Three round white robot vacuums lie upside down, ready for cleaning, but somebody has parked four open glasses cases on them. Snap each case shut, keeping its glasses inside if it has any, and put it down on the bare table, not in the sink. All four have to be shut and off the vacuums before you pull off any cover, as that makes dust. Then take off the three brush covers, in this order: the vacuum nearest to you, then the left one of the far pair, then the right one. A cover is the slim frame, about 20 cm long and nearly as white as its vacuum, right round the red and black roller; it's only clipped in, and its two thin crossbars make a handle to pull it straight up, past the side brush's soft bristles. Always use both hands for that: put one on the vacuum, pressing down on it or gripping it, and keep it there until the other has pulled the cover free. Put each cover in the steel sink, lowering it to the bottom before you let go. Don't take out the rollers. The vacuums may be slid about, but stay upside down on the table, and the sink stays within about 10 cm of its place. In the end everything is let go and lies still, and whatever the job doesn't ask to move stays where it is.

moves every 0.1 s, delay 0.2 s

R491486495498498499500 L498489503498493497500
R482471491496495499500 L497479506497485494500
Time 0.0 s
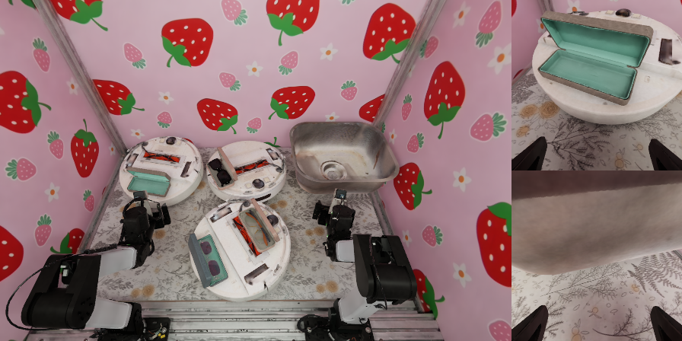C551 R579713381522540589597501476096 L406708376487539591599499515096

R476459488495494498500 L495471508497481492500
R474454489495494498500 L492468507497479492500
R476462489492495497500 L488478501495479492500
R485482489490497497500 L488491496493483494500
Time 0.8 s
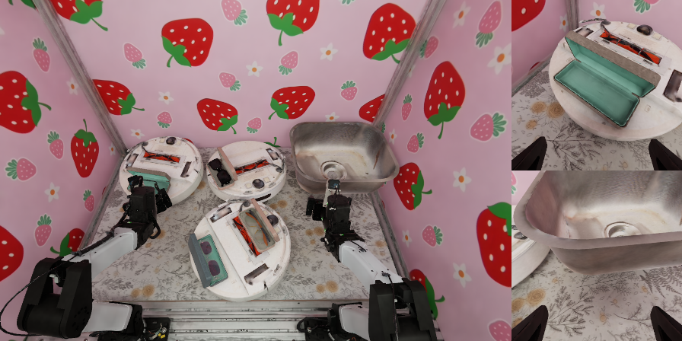C551 R567696377513546588599498486096 L405697381472546584593489536096

R485472487494497497500 L491492498494484496500
R482477483492498497500 L491496496493483495500
R475470481493497497500 L492492497493481495500
R483470486497499498500 L493492497495485496500
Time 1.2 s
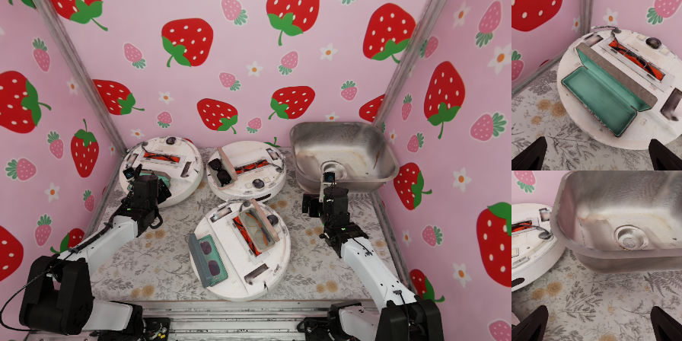C551 R559687374508552585600495493096 L405691382464551578586485549096

R483474483496500498500 L492491497495486497500
R480481481495500498500 L490492496494486497500
R470479478494497498500 L490488500494485497500
R480482483496499498500 L491489499496488499500
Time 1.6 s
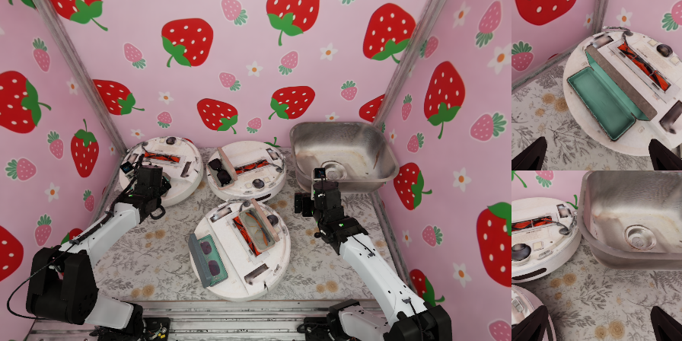C551 R551680370504556583600493500096 L404687384458556572578482560096

R481486483496500498500 L489493501495487498500
R478491481495501497500 L487497503493485498500
R469491478494499497500 L487495510493483496500
R478490484496500498500 L488496505495485498500
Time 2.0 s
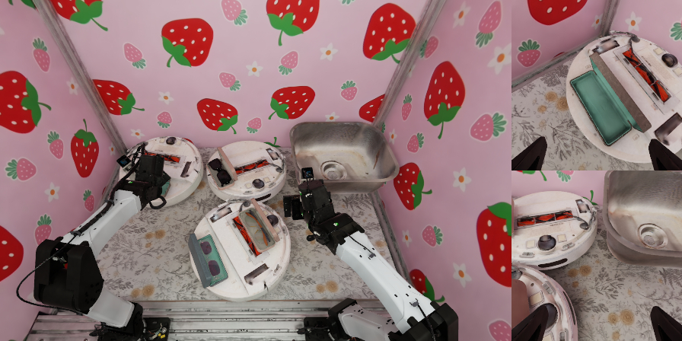C551 R540676364500560580599491507096 L404683387454559566571480568096

R481492485497502499500 L485499501494485498500
R479494483496502498500 L483502500493484498500
R470494480496500498500 L483501506493483497500
R477493485 L485502502494486499500
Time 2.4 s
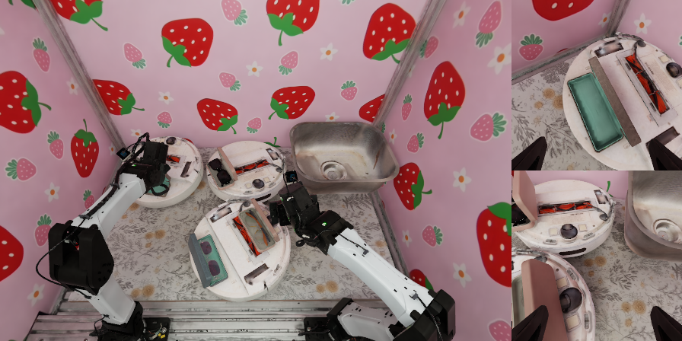C551 R529675358497565576599490513096 L403682392451564559562478576096

R481495485497501499500 L486504499493486499500
R479496485497501498500 L485504499493485498500
R470495482497499498500 L484503505493483497500
R476495485 L485504501493485499500
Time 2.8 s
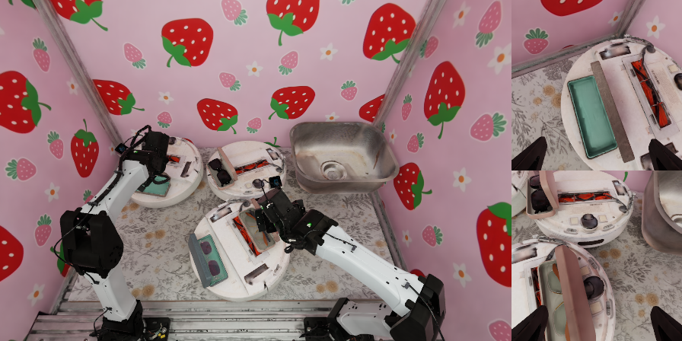C551 R519676353494569572598489518096 L402682396448568551551478583096

R479497486498501498500 L487507497492486499500
R478497485498501498500 L488509495491487499500
R469497482497500498500 L487508499492487498500
R477497486 L487508496493489499500
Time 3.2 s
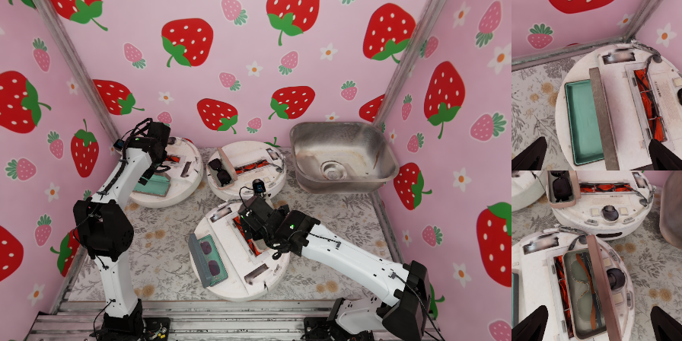C551 R508677347492572568597488523096 L400682401445572543540477589096

R479498487498500498500 L488510493492490499500
R478499486497499498500 L490512491491490498500
R469499482497498498500 L492512495492490498500
R475499485497498498500 L492512493492492498500
